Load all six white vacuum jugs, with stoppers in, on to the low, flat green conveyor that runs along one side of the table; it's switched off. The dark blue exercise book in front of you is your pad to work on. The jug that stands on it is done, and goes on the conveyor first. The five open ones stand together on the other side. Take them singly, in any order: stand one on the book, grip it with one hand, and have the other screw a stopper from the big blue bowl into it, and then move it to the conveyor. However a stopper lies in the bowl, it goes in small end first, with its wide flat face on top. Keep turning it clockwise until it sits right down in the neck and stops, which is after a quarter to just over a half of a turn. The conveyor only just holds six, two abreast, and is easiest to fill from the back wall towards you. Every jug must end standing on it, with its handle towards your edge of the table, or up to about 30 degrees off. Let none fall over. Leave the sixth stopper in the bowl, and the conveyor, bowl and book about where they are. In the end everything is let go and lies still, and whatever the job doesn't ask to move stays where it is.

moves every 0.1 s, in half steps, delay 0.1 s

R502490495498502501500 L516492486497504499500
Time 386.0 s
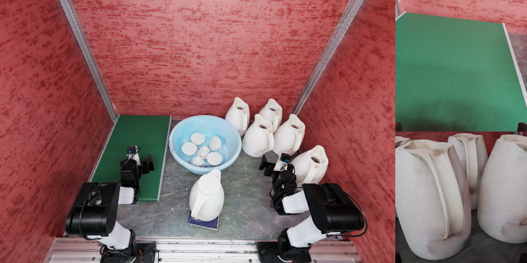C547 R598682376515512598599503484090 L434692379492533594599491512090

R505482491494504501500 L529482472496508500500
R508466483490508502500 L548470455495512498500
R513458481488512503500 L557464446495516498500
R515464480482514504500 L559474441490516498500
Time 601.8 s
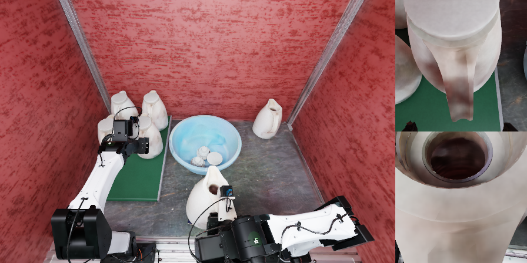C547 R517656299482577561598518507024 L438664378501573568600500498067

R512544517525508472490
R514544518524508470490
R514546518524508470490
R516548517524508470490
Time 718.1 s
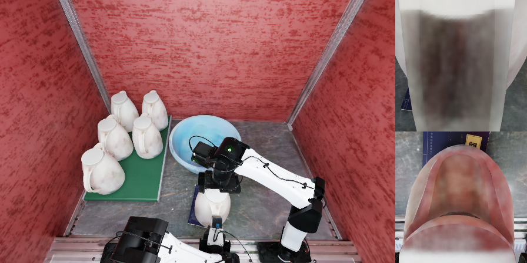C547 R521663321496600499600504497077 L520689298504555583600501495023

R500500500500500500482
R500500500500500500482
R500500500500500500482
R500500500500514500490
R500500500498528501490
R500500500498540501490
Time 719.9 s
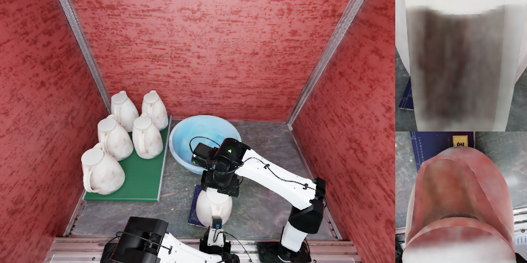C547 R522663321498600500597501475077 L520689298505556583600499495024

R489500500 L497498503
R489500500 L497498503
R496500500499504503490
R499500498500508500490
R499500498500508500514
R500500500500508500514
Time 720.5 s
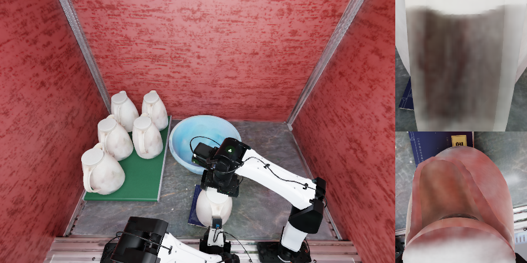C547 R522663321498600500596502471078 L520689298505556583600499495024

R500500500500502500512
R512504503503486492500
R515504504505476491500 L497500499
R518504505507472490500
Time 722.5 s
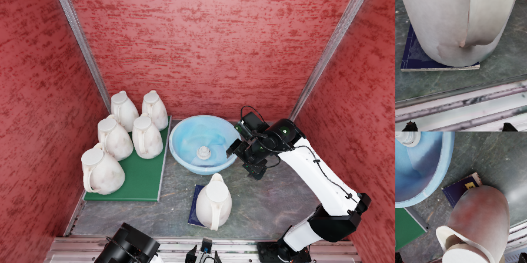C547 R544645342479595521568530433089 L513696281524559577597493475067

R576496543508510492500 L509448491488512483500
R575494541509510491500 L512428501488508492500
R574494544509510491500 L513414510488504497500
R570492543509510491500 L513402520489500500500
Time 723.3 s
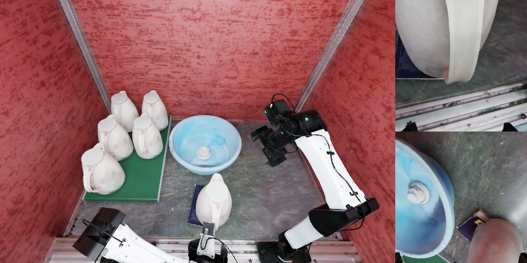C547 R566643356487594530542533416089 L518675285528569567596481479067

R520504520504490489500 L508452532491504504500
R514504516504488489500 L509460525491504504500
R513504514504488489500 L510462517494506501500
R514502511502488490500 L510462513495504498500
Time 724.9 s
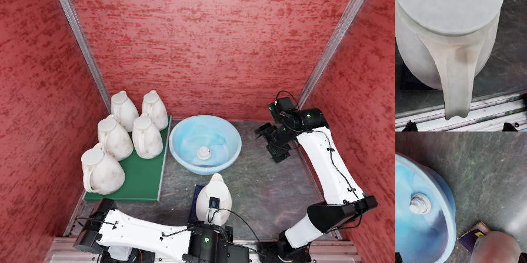C547 R569644359490594532547533418089 L520668295524577559597484482067

L503482501502500495500
L503488501
L503496501
hold
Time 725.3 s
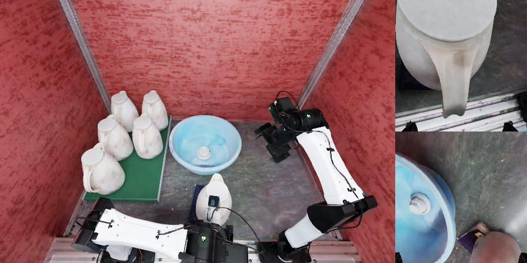C547 R569644359490594532547533418089 L520665295526577559597482481067

L499504503
R499496498 L499504503
R499496498 L499504503
R499496498 L500504500
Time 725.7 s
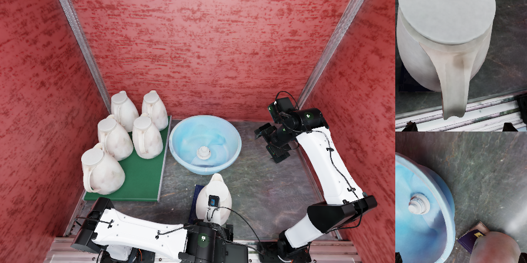C547 R569644359490594531547532418089 L520665295526576560597482482067

R499496498 L500506500
L500506500
L500506500
L500504500
L500504500
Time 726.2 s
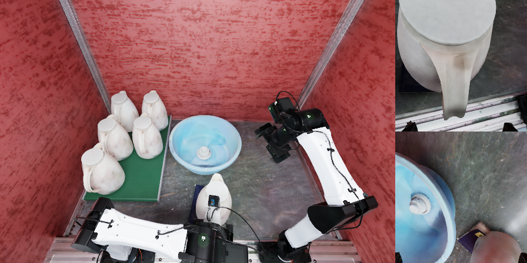C547 R570644359490594532546533418089 L520665295525576560597482482067

L502514505502500504500
L504524509501498508500
L506540519502494514500
L506550528504490518500
L503542527503492516500
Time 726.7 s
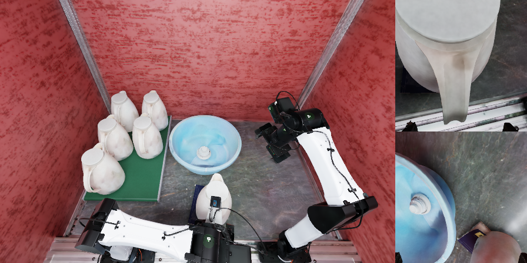C547 R570644359490594532546533418089 L521670297519577561598489484067

L502534525501492513500
L502526523502494510500
L501524522501494508500
L503520516501496508500
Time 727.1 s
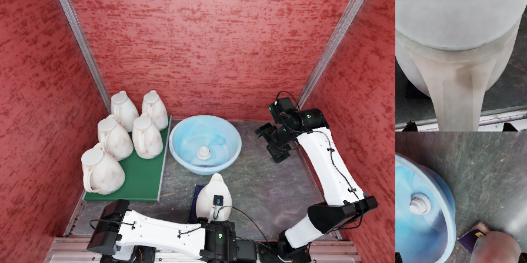C547 R570644359490594532546533418089 L521675300511577562599496488067

L502516514501496506500
L502514514501496506500
L503514516500496504500
L502510514
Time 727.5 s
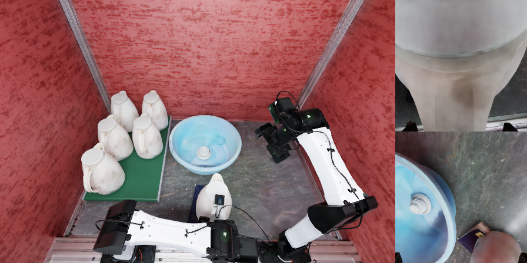C547 R569643359490594532546533418089 L521678302507577563600499490067

L503508512501498502500
L502508510500498504500
L501508508
L502504505
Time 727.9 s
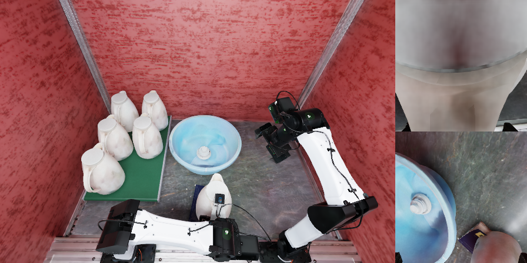C547 R569643359490594532546533418089 L521680303505577563600500492067

L502498504
L502496504
L502496504
L501496502
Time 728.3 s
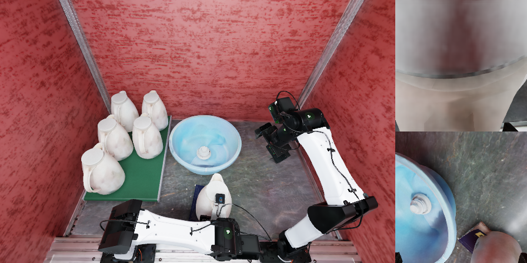C547 R569643359490594532546533418089 L522680304505577563600501492067

L500498500500500500460
L500500500500500500460
L499502498500500500460
L500502500500500500471
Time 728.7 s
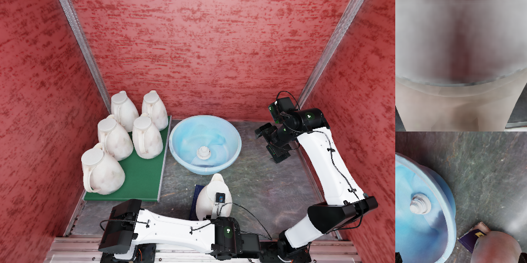C547 R570643359490594532546533418089 L521679304504577563600501492024

L502502499500500500476
L502502499500500500476
L502502499500500500476
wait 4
L502484505505500498490
L504468509509500496490
L504428509512500492490
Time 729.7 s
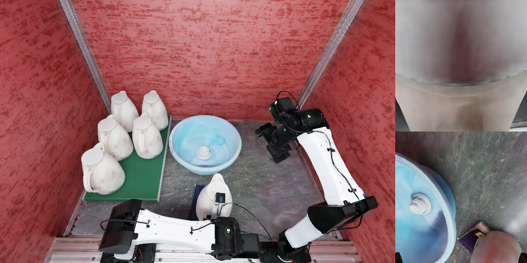C547 R570643359490594532546533418089 L522679304504577563600501492024

L504388509514500492490
L492368508514500492490
L476370506515500495490
L440400513516500502490
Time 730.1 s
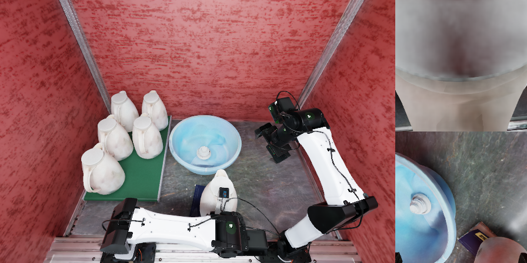C547 R570643359490594532546533418089 L524665303508577563600496492024

L414416523519498503490
L409424532519498498490
L401428538520498496490
L399436543521498493490
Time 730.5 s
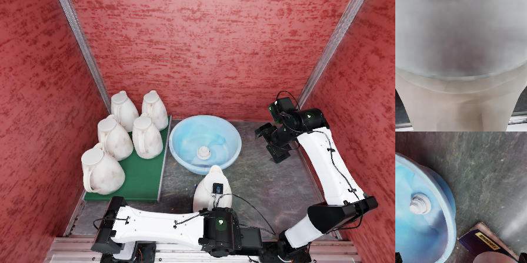C547 R570643359490594532546533418089 L514658304507577563600499491024

L400448546522498495490
L401456548520500496490
L403458548520500496490
L408462545518502496490
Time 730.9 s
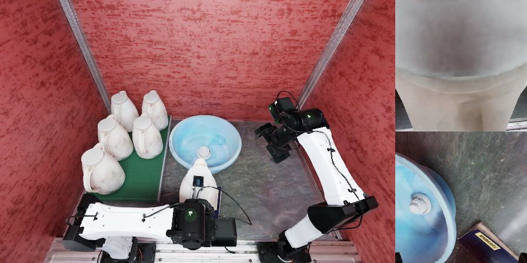C547 R570643359490594532546533418089 L500655308507576565600498492024

L408464545518502496490
L407466546518502496490
L412470543516502497490
L415470544515500495490
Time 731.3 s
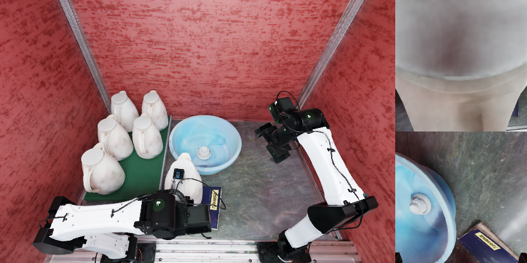C547 R570643359490594532546533418089 L485653313507575566600498492024

L417472545515500495490
L425476544513500494490
L427480543511502495490
L434484543506502495490
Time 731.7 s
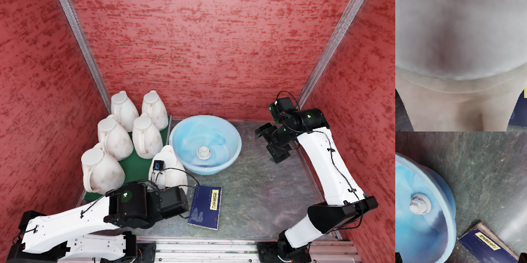C547 R570643359490594532546533418089 L470651319504574567600499496024

L443488543506504495490
L453488543506508495490
L468488541508512494490
L475486542510514493490
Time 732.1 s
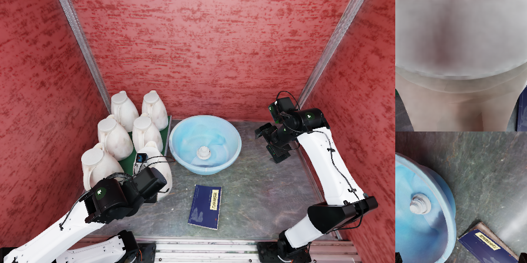C547 R570643359490594532546533418089 L456653325497577564600502502024

L480484544512514492490
L479482547512514492490
L482480548514514492490
L485480546516516491490
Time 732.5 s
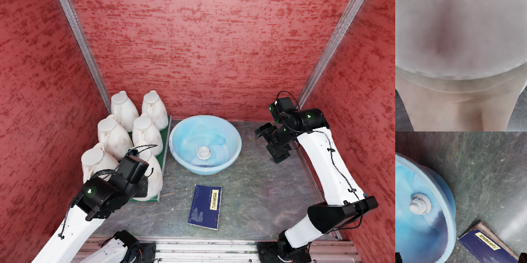C547 R570643359490594532546533418089 L447655328494581558600504505024

L497476543519516489490
L502474543522516490490
L506472543522516490490
L504472544525512491490
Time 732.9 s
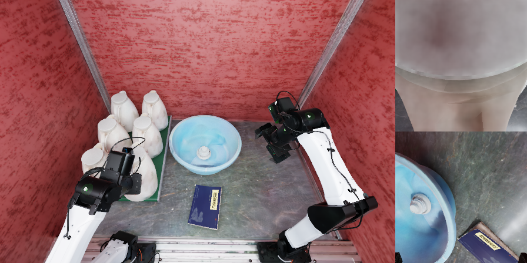C547 R570643359490594532546533418089 L443658329495584554600504503024

L503470542525512491490
L505468541526510490490
L507466541527508492490
L507466541527508492490
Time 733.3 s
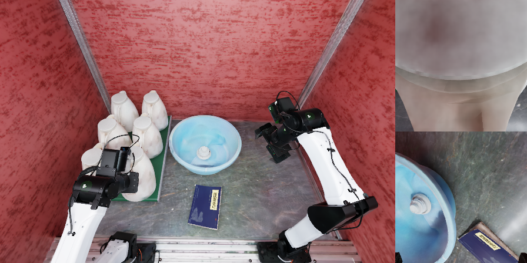C547 R570643359490594532546533418089 L441659331496585553600503502024

L504466540527508492490
L502466539527506492490
L506466539528506494490
L513464538528508494490
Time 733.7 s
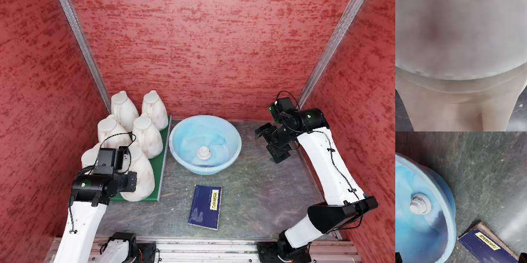C547 R570643359490594532546533418089 L439659331496585552600503502024

L514464537528508494490
L514462536530506493490
L512462536530506493490
L512462536530504493490
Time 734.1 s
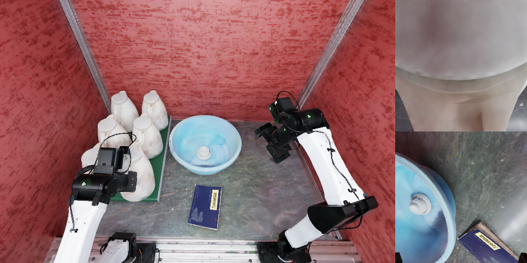C547 R570643359490594532546533418089 L439660331497585552600503501024

L511462535528504494490
L508466532524502496490
L505474526518502496490
L503482521513500499490
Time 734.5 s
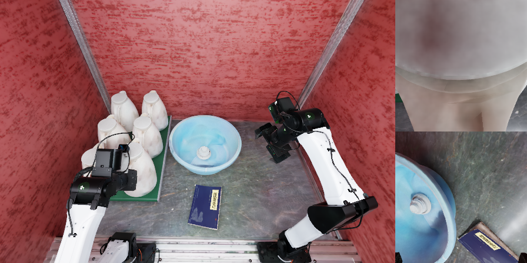C547 R570643359490594532546533418089 L441656334500581559600500499024

L500488515509500500490
L500492509
L500496504
hold
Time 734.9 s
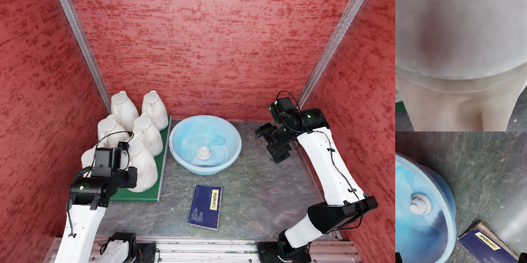C547 R570643359490594532546533418089 L441655336500578562600500499024

hold
hold
L498510501
L495518504502500499490
L492536508506500499490
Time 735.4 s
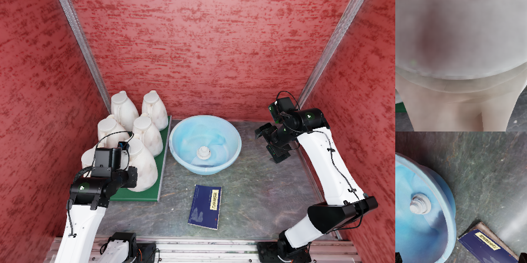C547 R570643359490594532546533418089 L441656336500578562600500499024

L492546512509500500490
L493550518512500501490
L493546525513502501490
L494538527513502501490
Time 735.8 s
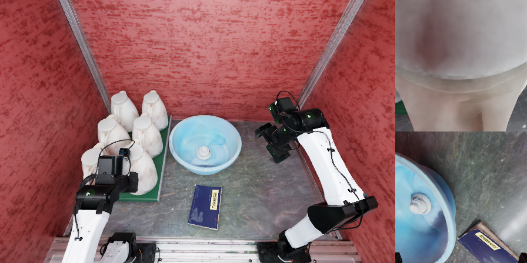C547 R570643359490594532546533418089 L439667336499578563600500501024

L494532527515502500490
L497524523513504501490
L498522521513504501490
L499514518511502500490
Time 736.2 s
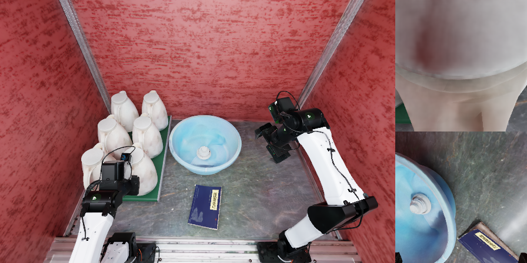C547 R570643359490594532546533418089 L438674338499576566600501501024

L500512515509502500490
L500506511506502499490
L501504508
L502502504
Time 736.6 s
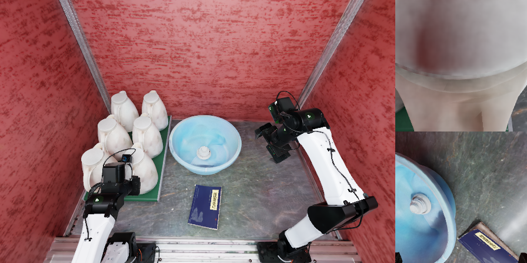C547 R570643359490594532546533418089 L438676340499573568600501501024

hold
L500524480487502499540
L501546458473502499540
L502550455471502500536
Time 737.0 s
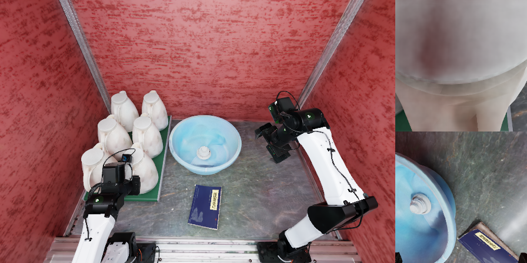C547 R570643359490594532546533418089 L438675340499572570600501501061

L503548442467502499507
L504540430464502498500
L503520429471502498500
L504496435478502499500
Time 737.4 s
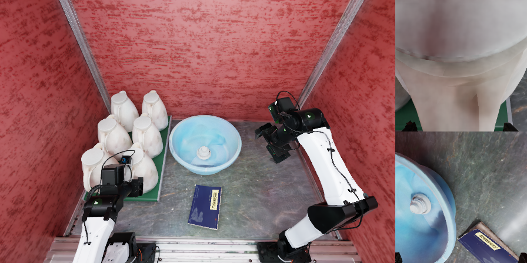C547 R570643359490594532546533418089 L438675337499574567600501500067

L502470446488502499500
L503460453495502498500
L503470457493502499500
L505480458490502498500
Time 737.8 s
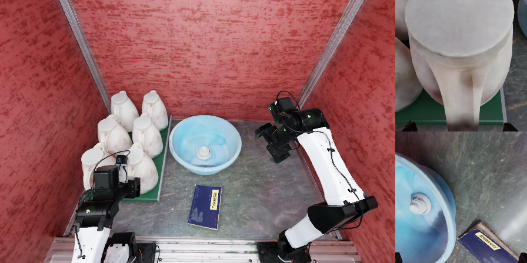C547 R570643359490594532546533418089 L437664334499567574600501501067

L506490454484502498500
L505496447479502498500
L504486455473502499500
L504478465468502497500
